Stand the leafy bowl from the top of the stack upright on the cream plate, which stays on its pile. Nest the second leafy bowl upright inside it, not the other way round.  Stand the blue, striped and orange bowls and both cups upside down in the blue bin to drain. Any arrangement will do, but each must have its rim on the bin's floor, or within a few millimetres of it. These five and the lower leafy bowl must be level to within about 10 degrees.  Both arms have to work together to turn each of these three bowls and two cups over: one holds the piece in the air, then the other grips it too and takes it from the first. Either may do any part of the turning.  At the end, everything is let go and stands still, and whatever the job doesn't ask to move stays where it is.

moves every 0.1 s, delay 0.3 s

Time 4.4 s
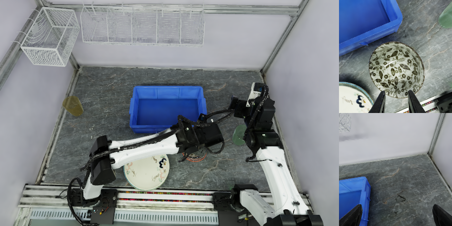C560 R577666366507541591599511488094 L528690325518592535591498458029

L508501492498501502500
L507501493498501502500
L505501493
L506501494
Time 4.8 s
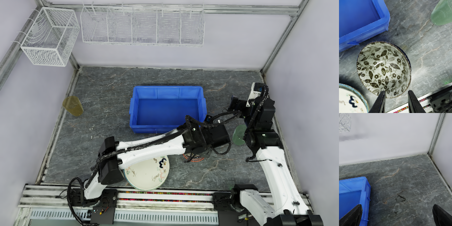C560 R577666366507541591599511488094 L533690323520592532590496456029

L506501494499501502500
L505501494
L501501495499501503500
L500500495
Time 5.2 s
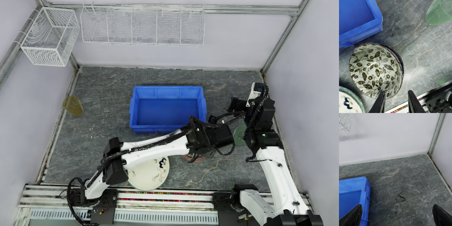C560 R577666366507541591599511488094 L536690322521593531589495456029

L497501495499501503500
L496501495500501503500
L497501496500501503500
L496501496500500503500
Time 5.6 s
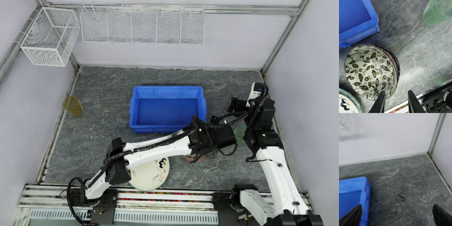C560 R577666366507541591599511488094 L538690322522593531589494455029

L497501497
L498501499
hold
hold
hold
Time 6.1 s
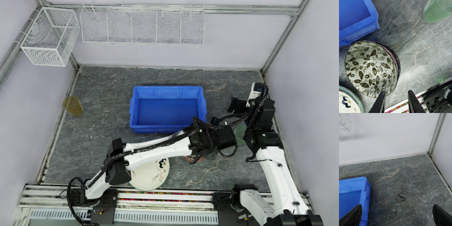C560 R577666366507541591599511488094 L538690320521593530589495454029

hold
hold
hold
hold
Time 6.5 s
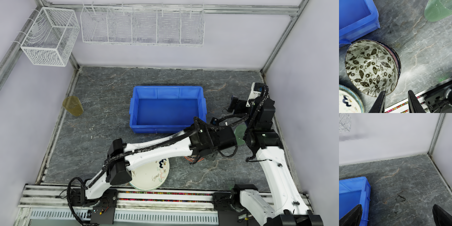C560 R577666366507541591599511488094 L537690320520593530589496455029

L505504502500507498500
L510509503499514497500
L510516505499515497500
L508518504498514497500
L506514506498510496500
L505509506498507496500
L505504504498504496500
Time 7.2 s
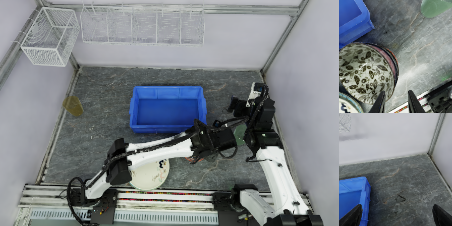C560 R577666366507541591599511488094 L539694320521593529585497448029

L503504502498503497500
L501503501498503497500
L500504500498503498500
L500501500498502498500
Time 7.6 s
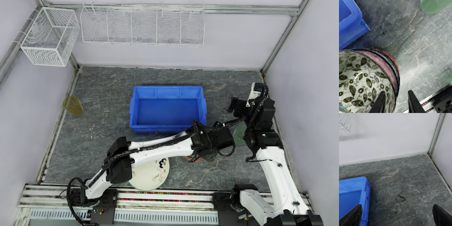C560 R577666366507541591599511488094 L540699322523594527582496443029

L500498501498502497500
L500498501498502498470
L500498501498502498470
L500497500499502498489
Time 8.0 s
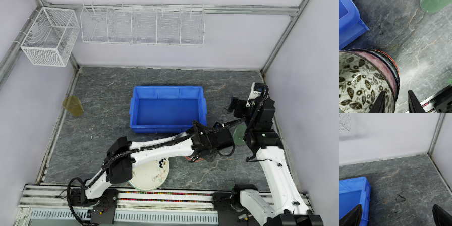C560 R577666366507541591599511488094 L540701322523594526582496443029

L501497499
L501497499
L501497499
L501497500
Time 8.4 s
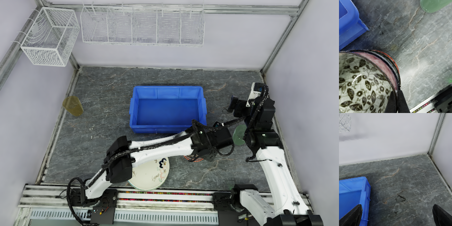C560 R577666366507541591599511488094 L540701322523594525581496442003

L501497500
L499495499
L498493499499500500497
L494490498
